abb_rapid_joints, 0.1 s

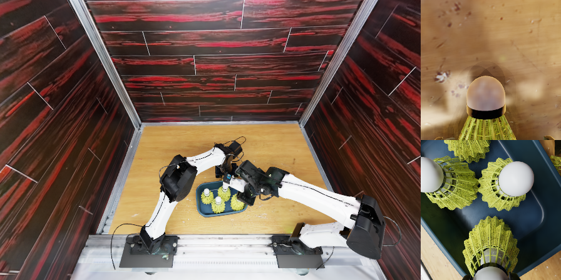R joints 50 76 58 -52 -4 -12, 172 -72 143, 15 31 -94, 90 -44 0, 25. L joints -46 128 101 -54 6 -41, 315 -34 40, 2 -17 -99, -8 -98 16, 65. Camera -118 45 884, 63 2 -77, 0 -100 -2
T_ROB_R: MoveAbsJ [50.5,76.0,57.7,-51.8,-4.4,-12.1], vmax, fine, tool0;
T_ROB_R: g_MoveTo 24.7;
T_ROB_L: MoveAbsJ [-45.6,128.4,100.8,-54.3,5.8,-41.4], vmax, fine, tool0;
T_ROB_L: g_MoveTo 65.2;

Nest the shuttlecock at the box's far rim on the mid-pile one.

T_ROB_R: MoveAbsJ [49.9,76.3,53.9,-48.0,-4.8,-12.0], vmax, fine, tool0;
T_ROB_R: g_MoveTo 19.2;
T_ROB_L: MoveAbsJ [-45.5,129.6,99.1,-52.0,5.7,-41.9], vmax, fine, tool0;
T_ROB_L: g_MoveTo 60.1;
